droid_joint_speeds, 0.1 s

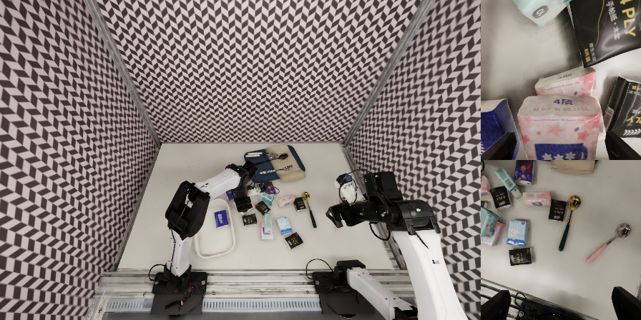R joints 3 52 73 -83 -8 -15, 179 -268 257, 44 16 -88, 34 -94 0, 89. L joints -36 115 86 -57 2 36, 314 67 49, 3 -8 -100, -95 -32 0, 78. Camera -113 69 885, 63 0 -77, 0 -100 -1

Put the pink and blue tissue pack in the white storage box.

[0.00, 0.00, 0.00, 0.00, 0.00, 0.00, 0.00, 0.00, -0.01, 0.00, -0.01, 0.00, 0.00, 0.12]
